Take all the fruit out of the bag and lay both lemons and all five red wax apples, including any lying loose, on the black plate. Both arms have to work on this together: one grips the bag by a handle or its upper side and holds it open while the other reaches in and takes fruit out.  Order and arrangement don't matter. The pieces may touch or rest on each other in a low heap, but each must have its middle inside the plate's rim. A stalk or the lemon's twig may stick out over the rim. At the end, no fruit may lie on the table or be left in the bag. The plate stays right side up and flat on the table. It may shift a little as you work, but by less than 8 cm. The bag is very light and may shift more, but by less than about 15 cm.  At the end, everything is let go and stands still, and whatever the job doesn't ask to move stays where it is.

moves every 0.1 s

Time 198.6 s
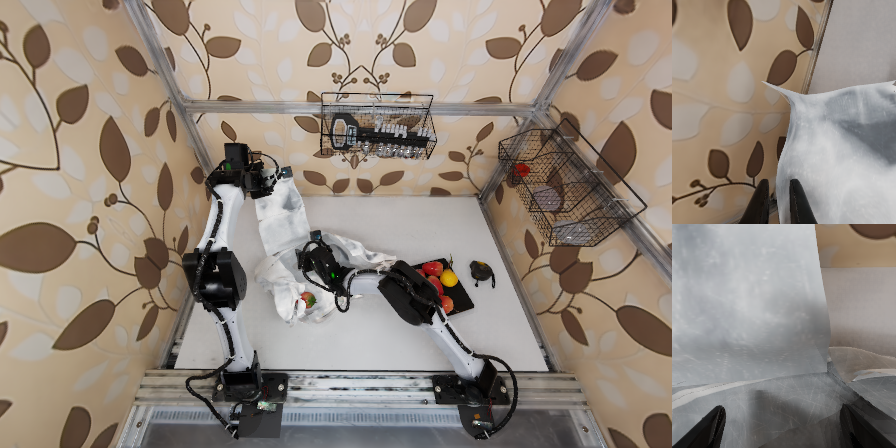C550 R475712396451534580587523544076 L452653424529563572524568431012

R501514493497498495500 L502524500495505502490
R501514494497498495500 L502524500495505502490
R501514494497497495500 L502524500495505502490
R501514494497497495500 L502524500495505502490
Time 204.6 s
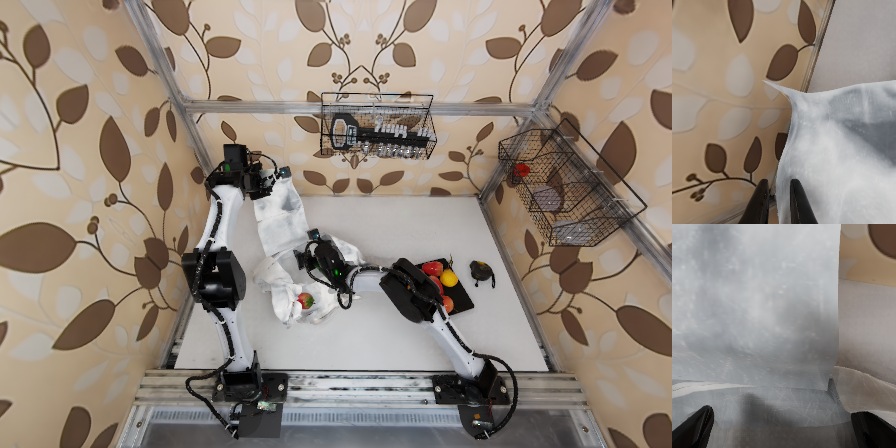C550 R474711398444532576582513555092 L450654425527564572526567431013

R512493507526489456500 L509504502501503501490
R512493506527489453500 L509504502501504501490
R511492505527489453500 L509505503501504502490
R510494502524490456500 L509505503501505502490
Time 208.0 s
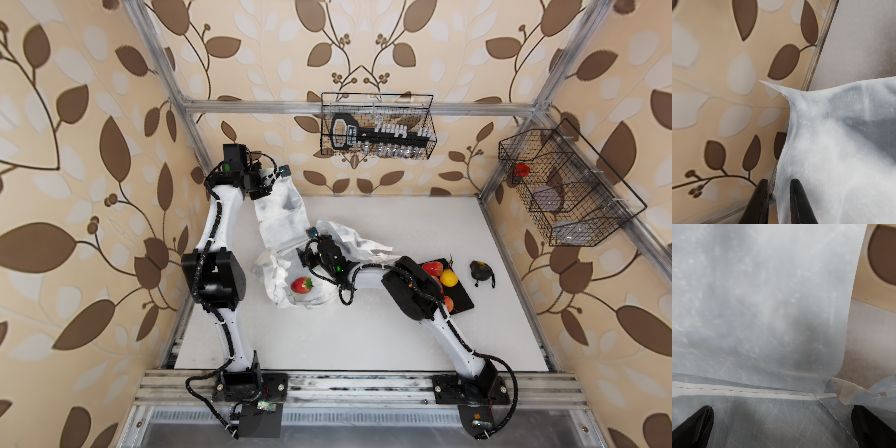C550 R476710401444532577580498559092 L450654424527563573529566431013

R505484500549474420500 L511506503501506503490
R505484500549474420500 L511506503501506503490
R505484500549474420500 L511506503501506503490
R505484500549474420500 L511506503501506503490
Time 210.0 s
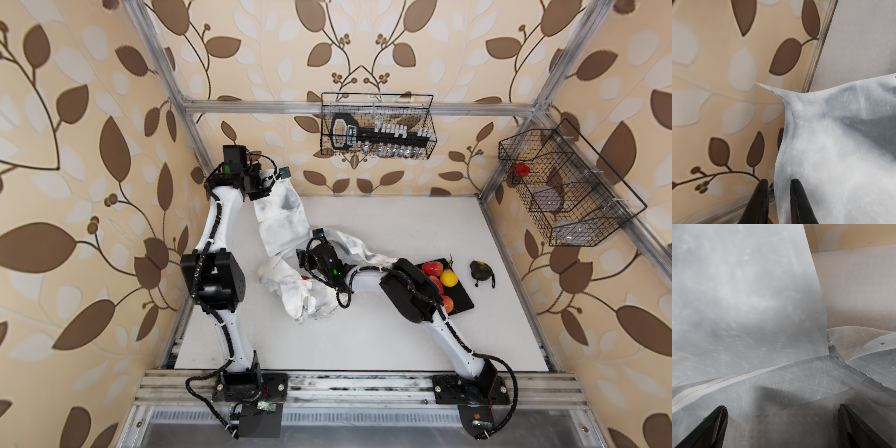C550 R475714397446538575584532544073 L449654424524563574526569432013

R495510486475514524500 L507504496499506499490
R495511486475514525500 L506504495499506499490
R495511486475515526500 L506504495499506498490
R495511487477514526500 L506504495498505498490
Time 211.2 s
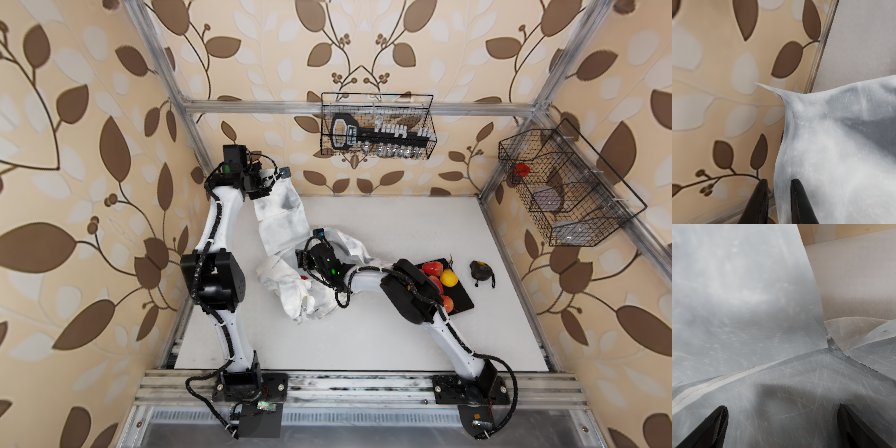C550 R474714396447541574584537539072 L449653425525562574525570433014

R496512489479513524500 L504507494497504498490
R496512489479512523500 L504507494497504498490
R497512489479512523500 L504507494497504498490
R497512489479512523500 L504507494497504498490
R497512489479512523500 L504507494497504498490
R497512490479512523500 L504507494497504498490
R497512490480512523500 L504507494497504498490
R497512490480512523500 L504507494497504498490
R498512493480512523520 L504507494497504498490
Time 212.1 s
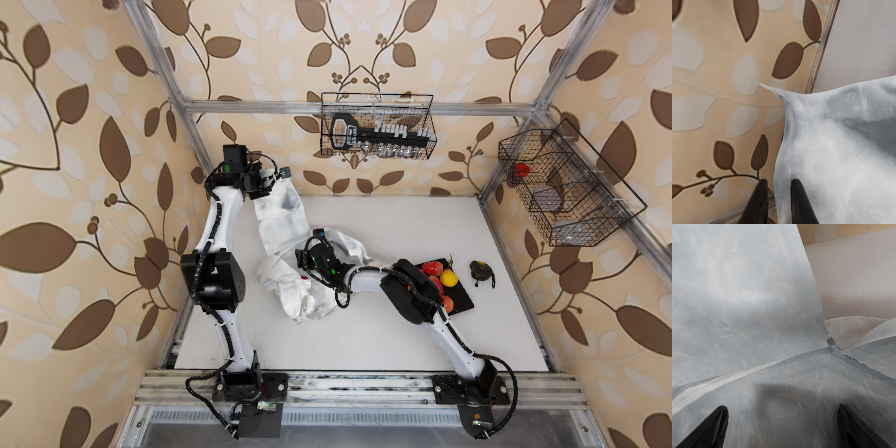C550 R474713396447541574584538539072 L449653425526562574525570433014

R499512496480512523520 L504507494497504498490
R499513495480511522516 L504510494496504498490
R498514496481512523511 L505510494496504497490
R498514496481512523509 L506511493495504497490
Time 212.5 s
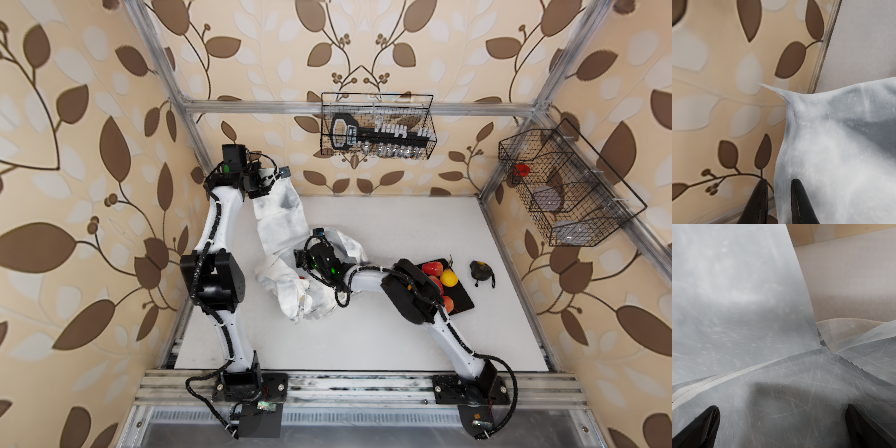C550 R474713396447542574584538539084 L449652425525561575524571434014

R499514496480512523508 L506511493495504497490
R498514496481512523508 L505511493495504497490
R498514496480512523508 L505511493495504497490
R499514496480512523508 L506511493495504497490
R498514496480512523507 L506511493495504497490
R499514496480512523507 L506511493495504497490
R498514496481512523507 L506511493495504497490
R498514496481512523507 L505511493495504497490
R499514496480512523507 L505511493495504497490
R499514496481512523507 L506511493495504497490
R499514496481512523507 L506511493495504497490
R499514496481512523507 L506511493495504497490
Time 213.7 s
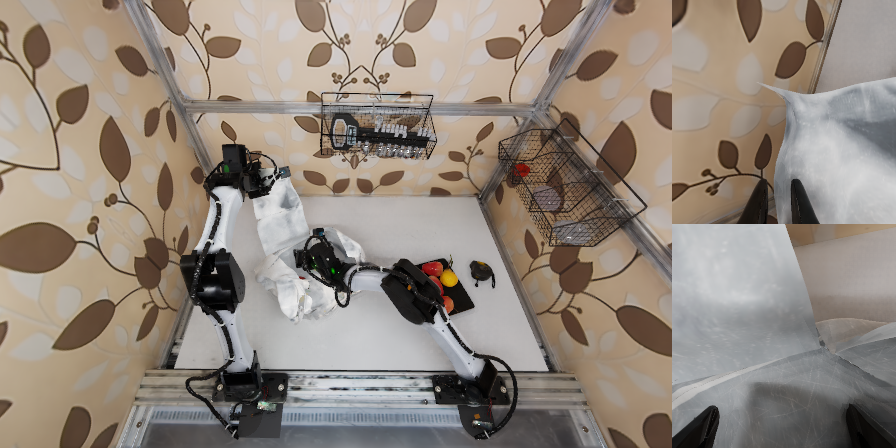C550 R474713395447542574584538539085 L449652425525561575524572434014

R499507497483511519486 L504512494495504497490
R499499498486510515486 L503512496495504497490
R498501497483510513489 L500514499495504497490
R501502499483510508500 L496515502495504498490
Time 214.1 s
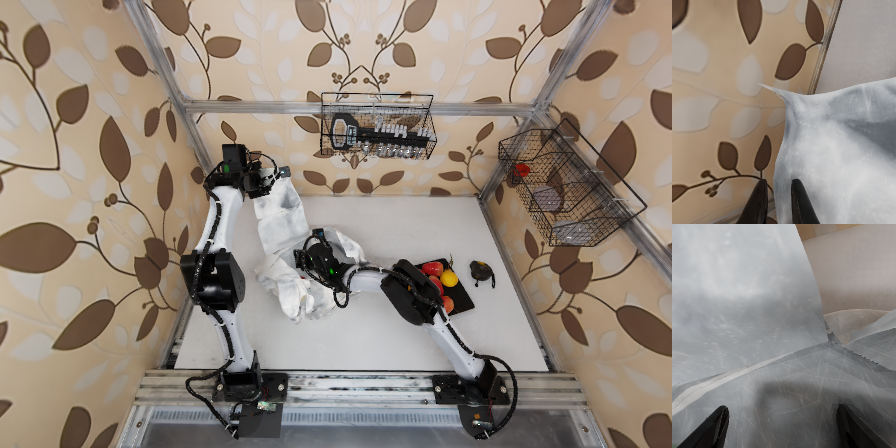C550 R473713394446542573583542536071 L449652425526561575524571434015

R502503498480511508500 L493517505495503498490
R503504497478511508500 L491519506495503497490
R504506497477512508500 L490519506495503498490
R505506496475513509500 L489520506495502498490
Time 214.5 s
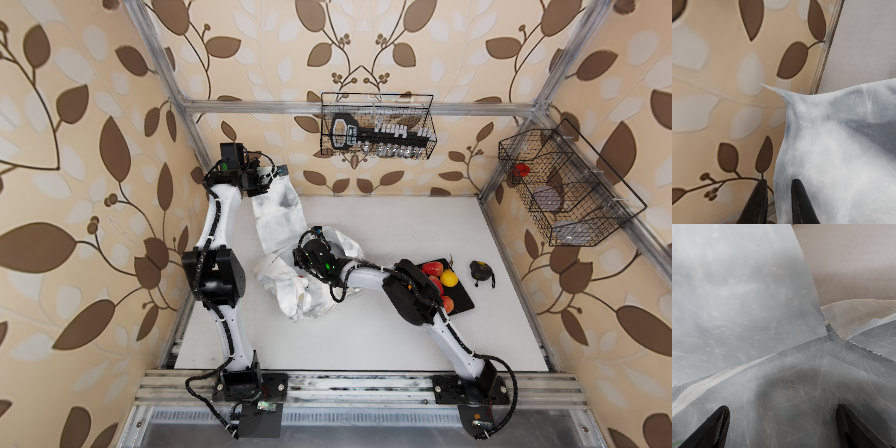C550 R472713394450552569585544529070 L447653428527561575524571434015

R505507496476513509500 L489519506495502498490
R505507496477513510500 L488519505495502499490
R505508497480512510500 L489518504495502499490
R505508498482512511500 L489517503496502499490
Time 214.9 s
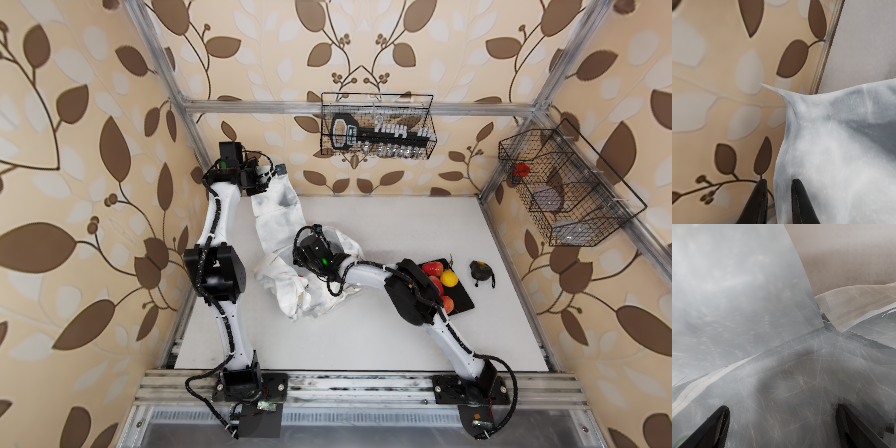C550 R472713393452559565586545522070 L446654430528561574524570433015

R504508499484512511500 L490516501497501500490
R504508500485511511500 L490515501497501500490
R504508501486511511500 L491515500497501500490
R504508501487511511500 L491515500497502500490
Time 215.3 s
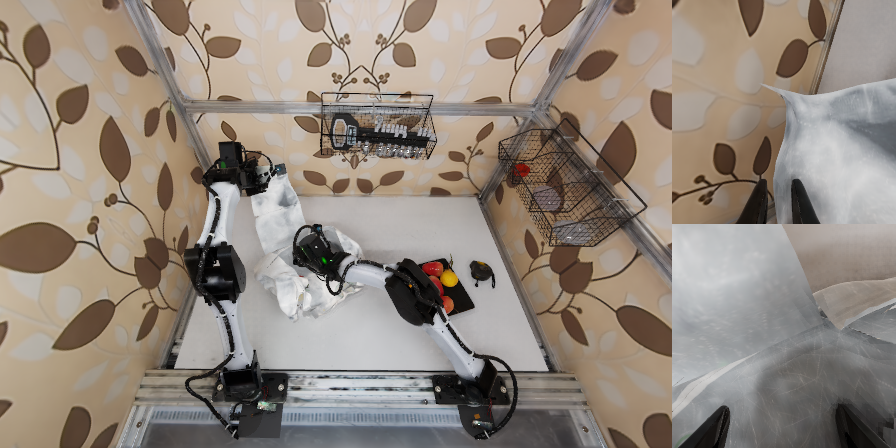C550 R472713392453561564587546520070 L446655430529561574525570433015

R504508501487511511500 L491515500497501500490
R504508501487511511500 L491515500497501500490
R504508501487511511500 L491515500497501500490
R504507501487511511500 L491515500497501500490
R504507501487511511500 L491515500497501500490
R504507501488511511500 L491515500497501500490
R504507501488511511500 L491515500497501500490
R504508502488511511500 L491515500497501500490
R504508501488511511500 L491515500497501500490
R504507501489511512522 L491515500497501500490
R504506501490511512522 L491515500497501500490
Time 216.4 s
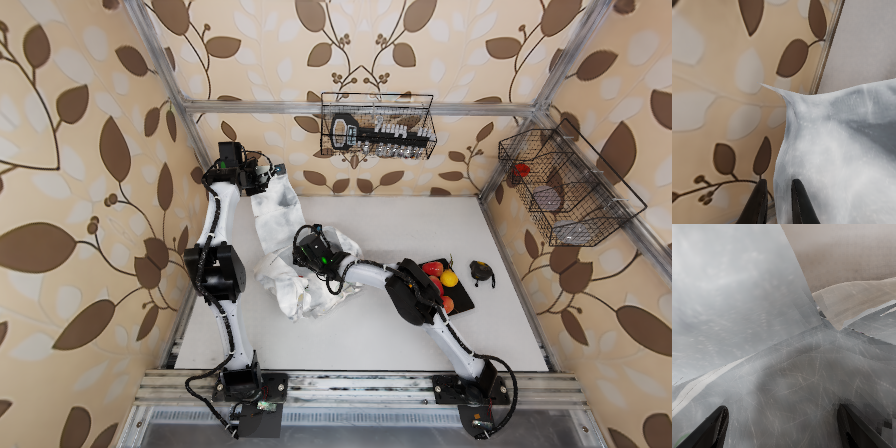C550 R472713392453561564587546520072 L446655430529561574525570433015

R504506501490511513520 L492514500497501500490
R503505501491512515515 L492514499497501500490
R503505501492513517511 L492513498496500500490
R503504501493513518509 L492513498496500500490
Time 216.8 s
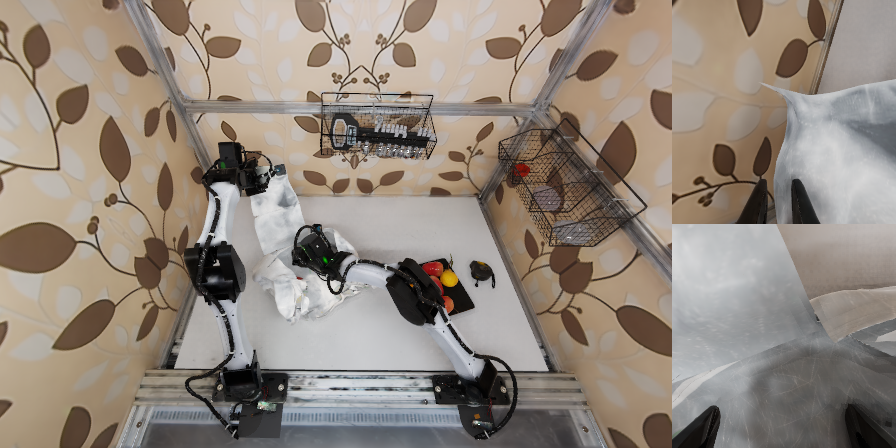C550 R473712392452561563587544523083 L446655430529561574524570433015

R502504502493514518509 L492513499497501500490
R501504504492514518508 L492512500
R500505505492514518508 L491511500
R500505505492514518508 L491511500
R501505505492514518508 L491511500
R500505504492514518508 L491511500
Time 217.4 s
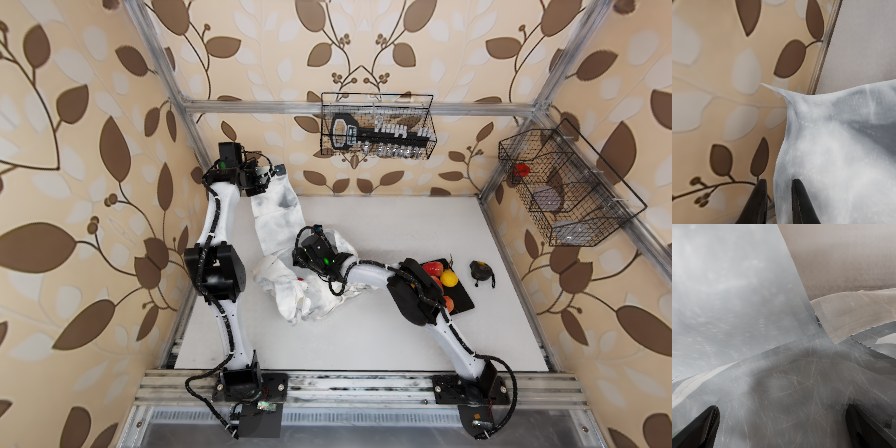C550 R473712391452561563586544524084 L446656430530562573525569432015

R500505505492514518508 L491511500
R500505505492515518508 L491511501
R500505505492515518508 L491511501
R500505505492515518508 L491511500
R500505505492515518508 L491511500
R500505505492515518508 L491511500
R500505505492515518508 L491511500
R500505505492515518508 L491511500
R500505505492515518508 L491511500
R500505505492515518508 L491511501
R500505505492515518508 L491511500
R499502502489515515486 L491512501
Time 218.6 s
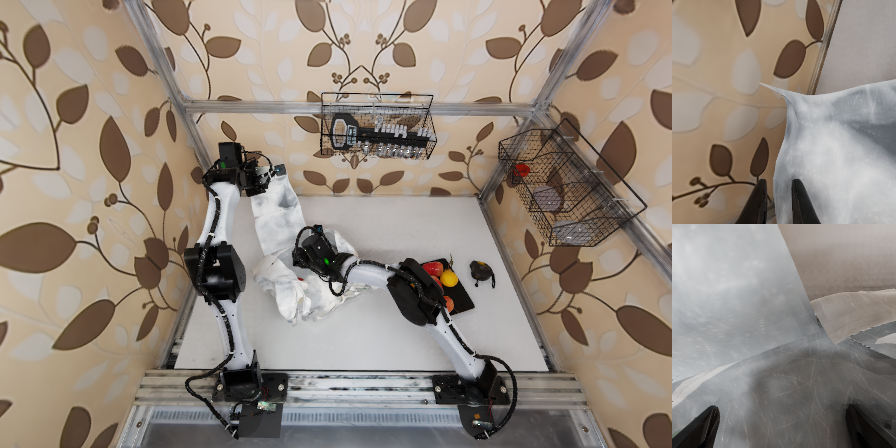C550 R473712391451560563586544524083 L446656430530562573525569432015

R498500499487515513486 L490512502497501501490
R497500498484517513490 L489514503496501500490
R500501501484516509500 L487515505496500500490
R500502500482517509500 L486516505495500500490
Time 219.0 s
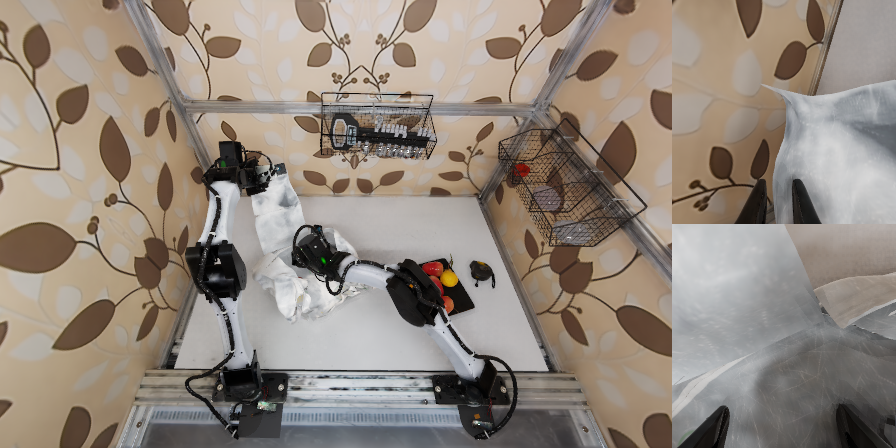C550 R471712390452563561585549516071 L446656432530562573525569432016

R500504499481518509500 L486517503494500499490
R503506499479519509500 L486518502493500498490
R504507499478520509500 L486519500492500497490
R505508499478520509500 L487520499491500497490
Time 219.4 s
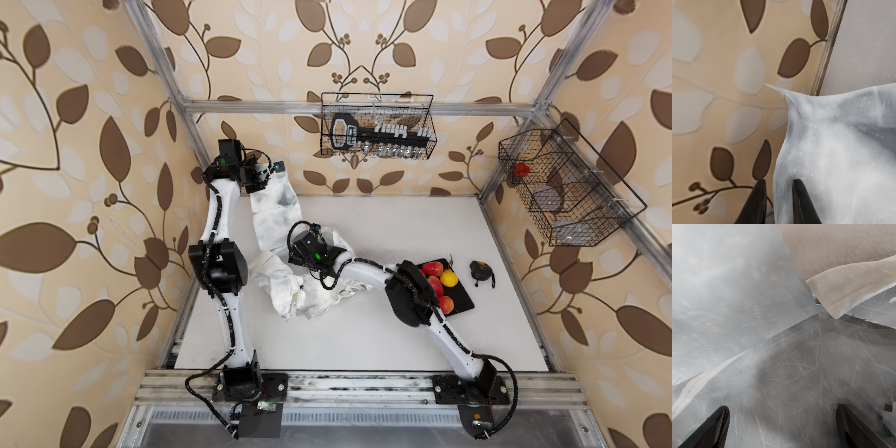C550 R470711389455568558586551508071 L445656434531562572525568431016

R506509499477521509500 L487520497491500497490
R508510500478521509500 L487520496491500497490
R509511500478521509500 L487519494490500496490
R510511501481521509500 L488519493490500496490
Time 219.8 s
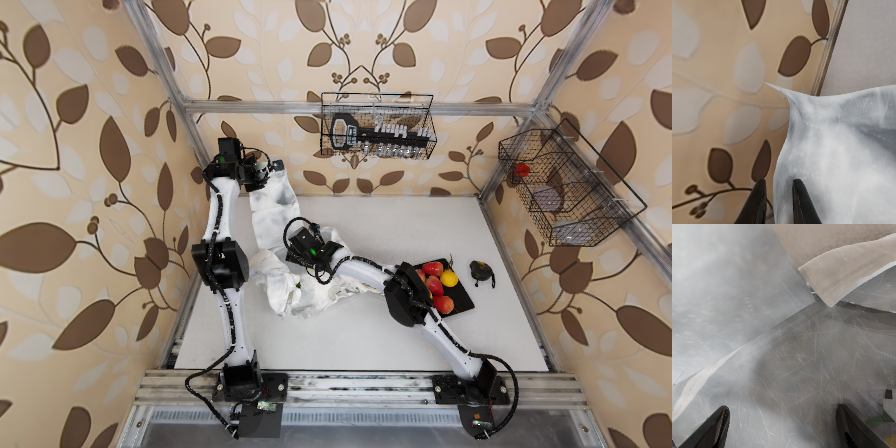C550 R468711387457574552585552498070 L444658437531563571526567430016

R511512503482521509500 L489518492491500496490
R512512504484520508500 L490517490491500497490
R512512505486519508500 L490517490492500497490
R512512506487519508500 L490517490492500497490
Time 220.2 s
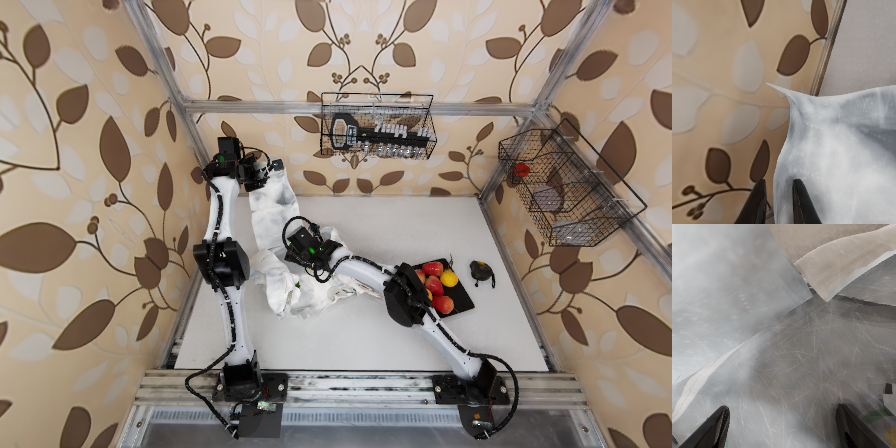C550 R468710387457575550585552495070 L444658437532563571526566429016

R512513505487519507500 L490517490492500497490
R512512506487518507500 L490517490492500497490
R512512506487519507500 L491517490492500497490
R512513506487518507500 L491517490492500497490
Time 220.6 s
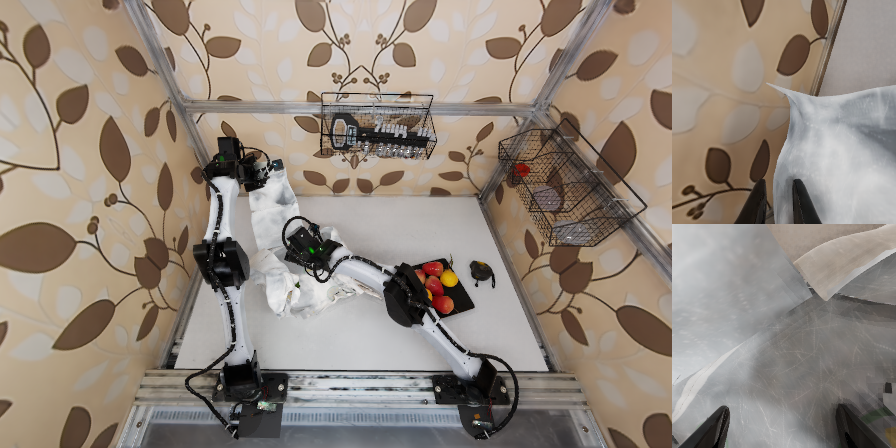C550 R467710386457575550585552494070 L444658437532563571526566429016

R512513506488518507500 L491517490492500497490
R513513506488518507500 L491517490492500497490
R512513506488518507500 L491516490492500497490
R513513506488518507500 L491516490492500497490
R513513506488518507500 L491516490492500497490
R513513507488518507500 L491516490492500497490
R500500500500500500500 L500500500500500500490
hold
R502501502
R502501502
R502503502496507504500
R502505502492513508500
R502505502492514508500
R502506502492514509500
R502506502492514509522
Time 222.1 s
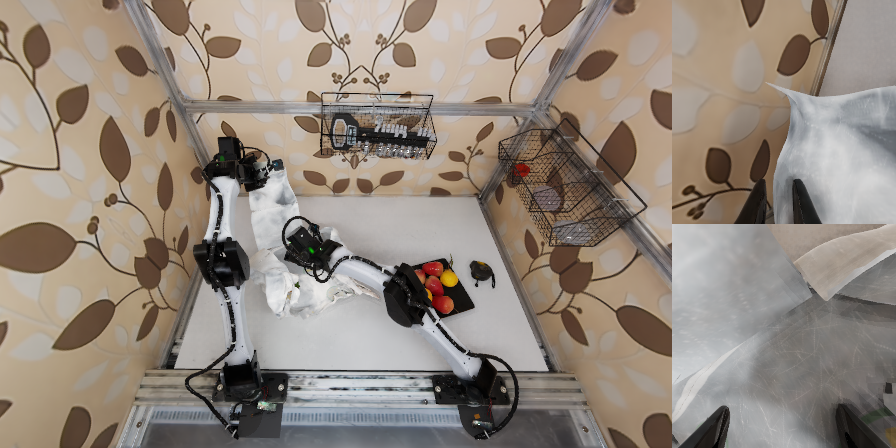C550 R467710386457575550585553494072 L444658437531563571526566429016

R502505502492514509522
R502506502491514509518 L499501499
R502508505492516509512 L498502498
R503509507492517509509 L498501498
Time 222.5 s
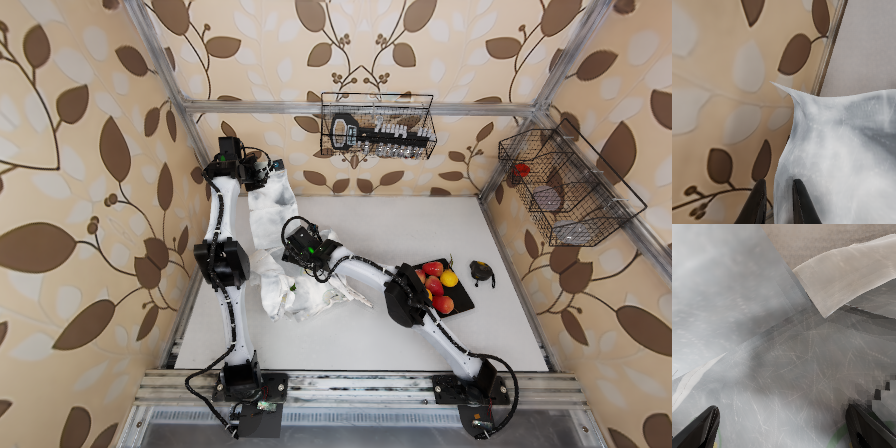C550 R467709385456576548585552496084 L444658437531563571525567430016

R504508508493517509508 L499501498
R504508508493517509507 L499500498
R504508508493518508507 L499500498
R505508509493518508507 L499500498
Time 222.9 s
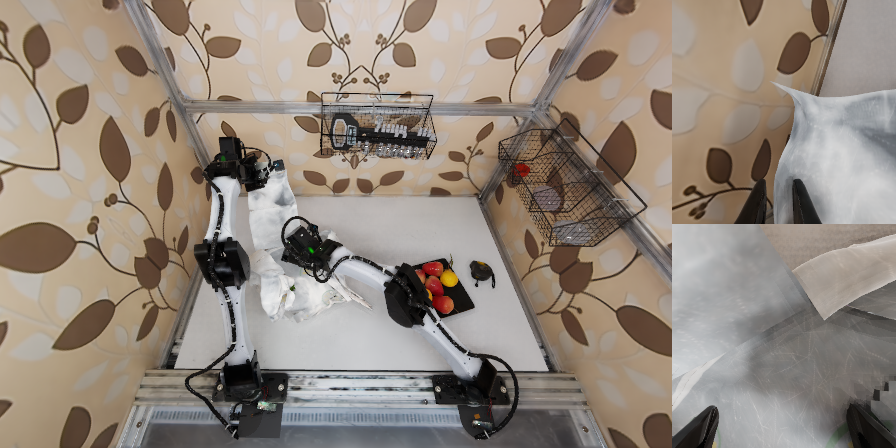C550 R466709384455576547585553496085 L444658437530564571525567430016

R505508509493518508507 L499499498
R505508509494517508506 L499499498
R505508510494517508506 L498499498
R505508510494518508506 L499499498
R505508510494517508506 L499499498
R506508510494517508506 L498499498
R506508510494518508506 L499499498
R506508510494517508506 L498499498
R505508510494517508506 L498499498
R506508510494517508506 L499499498
R506508510494518508506 L498499498
R506508510494518508506 L498499498
R503505506492516508494 L498499498
R500502502491515509494 L499499498
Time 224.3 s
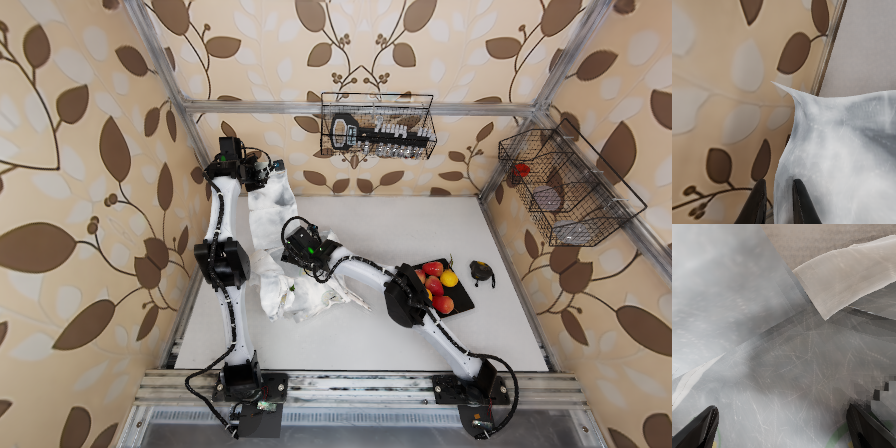C550 R466709384454576547584554495083 L444658437530564571525566430016

R499502503490516510488 L498499498
R500503504490517509488 L498500498
R502504506491517508488 L497500498
R504505507491516506488 L497500498
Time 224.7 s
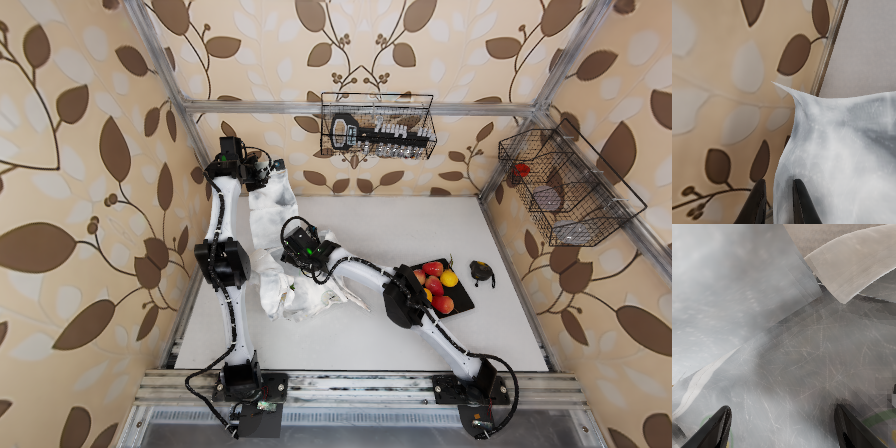C550 R463709384452574547581558491066 L444658437530564571526566429016

R505505507491516505488 L496500498
R507504507491515504488 L496500498
R510505507491515503488 L496500498
R513506507492514502488 L496500498
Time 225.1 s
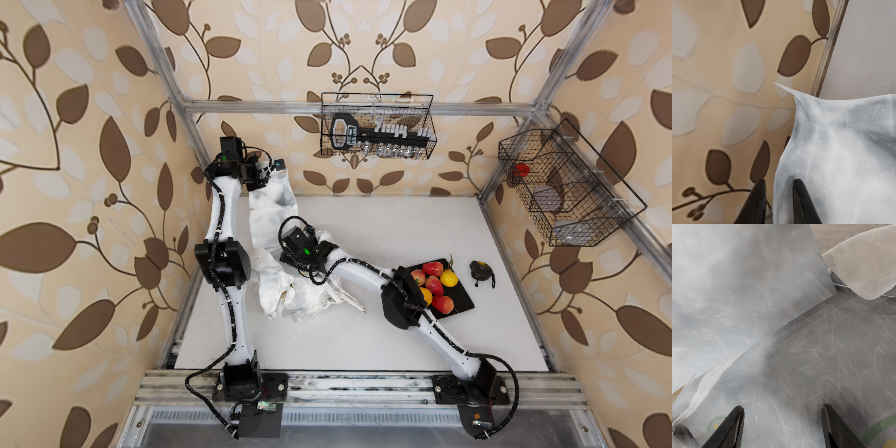C550 R460708383450573547579561490049 L445658437531564571526566430016

R515508508492514501488 L495500498
R516509507491514500488 L495500497
R517510507491514500488 L495501498
R519512507491514499492 L494501498
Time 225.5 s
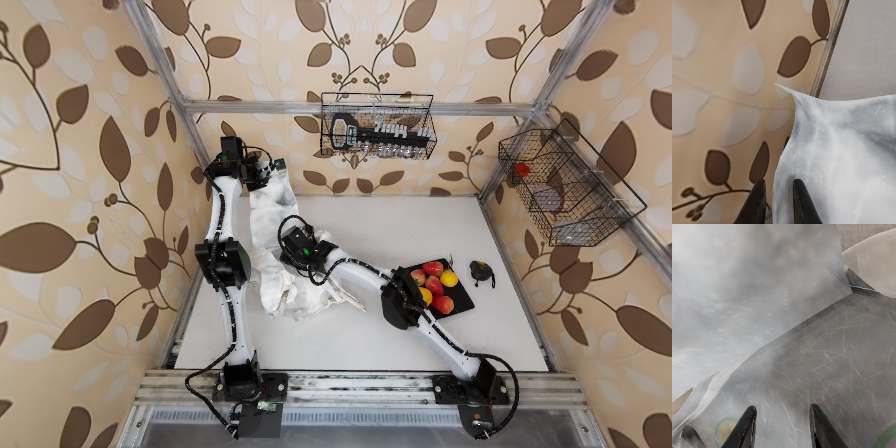C550 R459706384448571548578562491033 L445658437531564571527566429017

R520513507490514499500 L494501498
R521514507490514498500 L494501498
R521514507490514498500 L494501498
R521514507490514498500 L494501498
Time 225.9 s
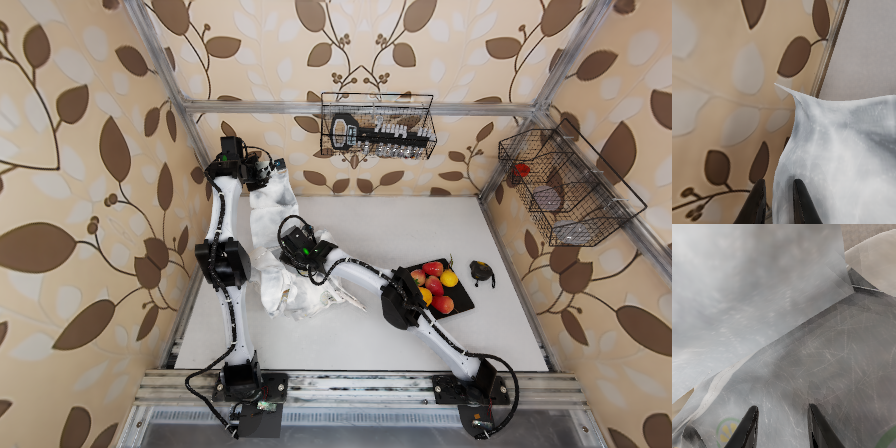C550 R459706384448571548578562491032 L445658437531564571527566429017

R521514507490514498500 L494501498
R521514507490514498500 L494501498
R521514507491514498500 L494501498
R521514507491514498500 L494501498
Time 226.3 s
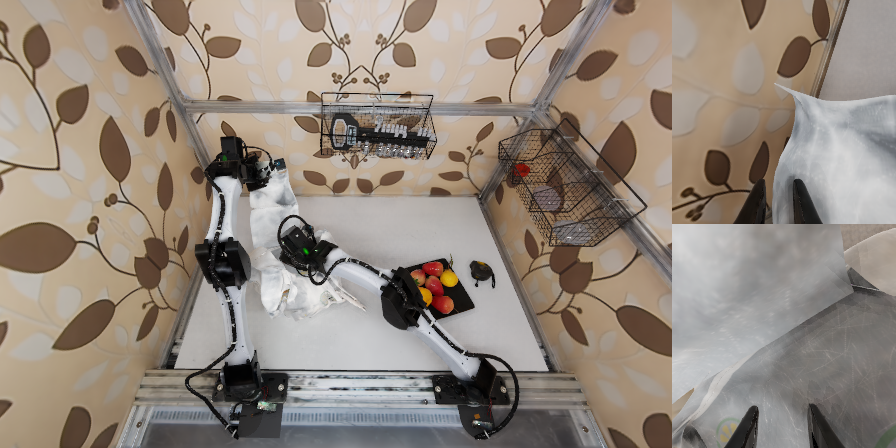C550 R459706384448571547577562490032 L445658437531564571527566429017

R521514507491514498500 L494501498
R521514507491514498500 L494501498
R521514507491514498500 L494501498
R521514507491514498500 L494501498
R521514507491514498500 L494501498
R500500500500500500500 L494501498
L494501498
L494501498
R502501501 L494501498
R502501501 L494501498
R503502501503497497500 L495501498
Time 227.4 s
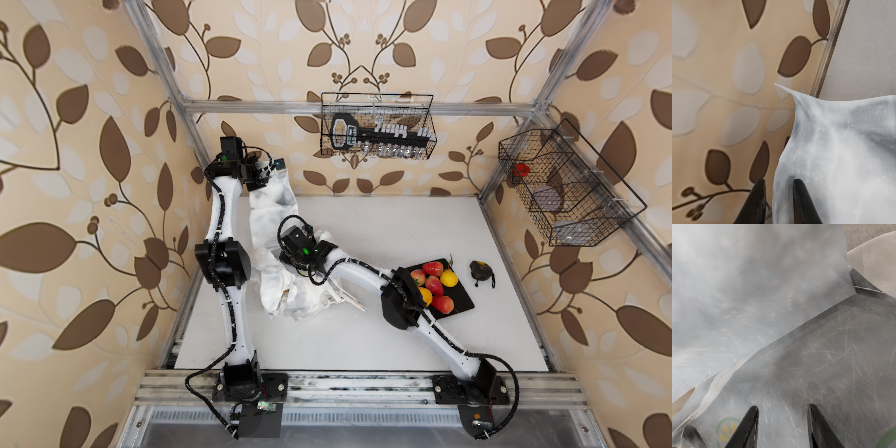C550 R459706384448571547577563491031 L445658437531563571527566430017

R505503502506492493500 L495502498
R508504503510488490500 L496502498
R512506504513486486500 L498504499
R518507506516485483500 L501504499
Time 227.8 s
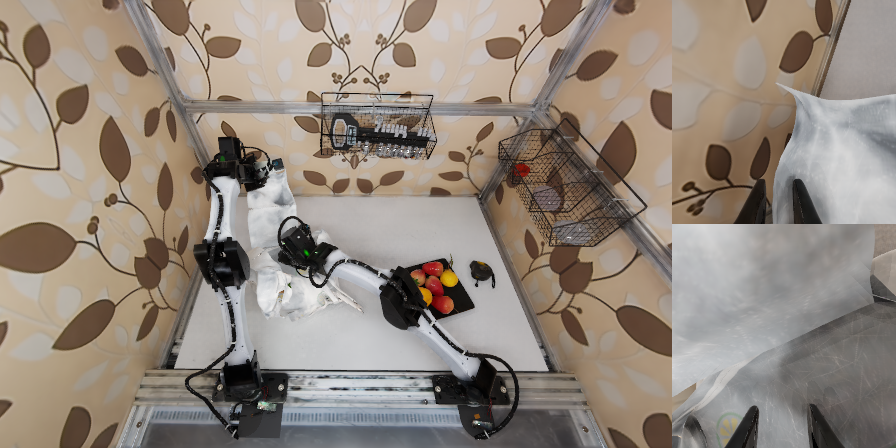C550 R456706384444567548577564500031 L443658438530563571527566430016

R523507507517486480500 L504504499
R527507508518486477500 L506504500500503500490
R531508510520487474500 L508504500500504500490
R531506511521487473500 L510501501501505500490
